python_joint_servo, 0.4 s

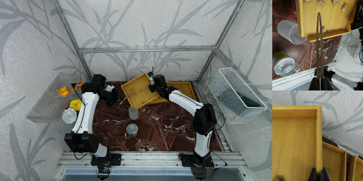R joints 33 112 96 -14 14 -10, 506 -27 228, 83 24 -50, 41 -87 26, 9. L joints 0 86 97 -82 41 -32, 291 191 296, 24 -65 -72, 31 -66 69, 8. Camera -125 69 888, 64 4 -76, 2 -100 -3
right.servo_j([0.580, 1.959, 1.678, -0.237, 0.248, -0.176])
right.gripper.move(0.009)
left.servo_j([-0.001, 1.494, 1.695, -1.431, 0.711, -0.552])
left.gripper.move(0.008)

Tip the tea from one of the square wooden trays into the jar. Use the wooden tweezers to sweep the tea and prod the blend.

right.servo_j([0.639, 1.884, 1.593, -0.063, 0.372, -0.267])
right.gripper.move(0.000)
left.gripper.move(0.000)
